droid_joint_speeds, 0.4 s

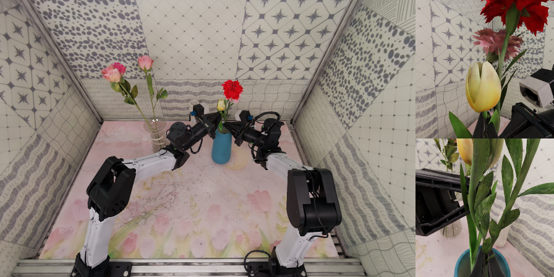R joints 3 105 64 39 -53 -9, 480 -144 247, 56 83 -2, 82 -56 11, 5. L joints -37 127 92 54 17 -6, 478 -115 310, 55 -77 32, -82 -57 1, 2. Camera -46 -60 800, 63 0 -77, 0 -100 1

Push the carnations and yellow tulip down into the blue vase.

[-0.01, 0.01, 0.01, 0.01, 0.00, 0.01, 1.00, 0.00, 0.01, 0.00, 0.00, 0.00, 0.00, 1.00]
